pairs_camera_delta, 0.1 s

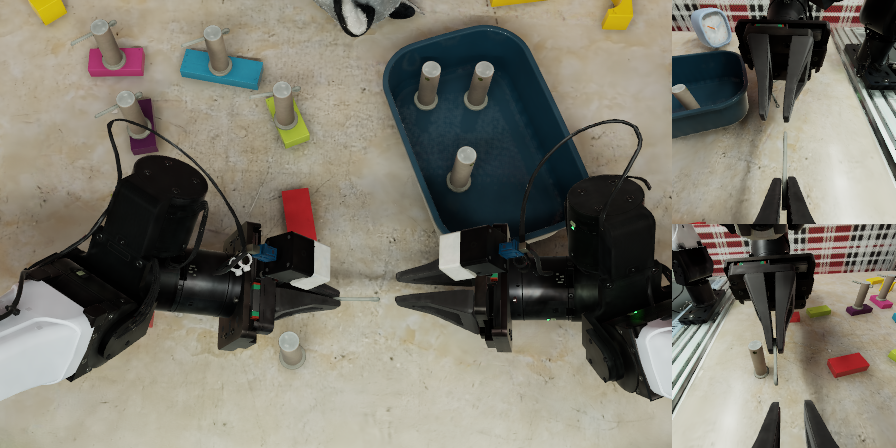R 69 60 784, -97 3 26, 7 -93 37, 15. L -10 68 779, 90 16 40, -1 94 -35, 4. Camera 853, 0 -36 -93

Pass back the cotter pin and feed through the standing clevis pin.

R: position x=-3 y=+7 z=-9 rotation rx=+0.8 ry=-3.6 rz=-2.3 grip=+1 | L: position x=+1 y=+1 z=-2 rotation rx=-1.0 ry=+0.6 rz=+0.6 grip=-4
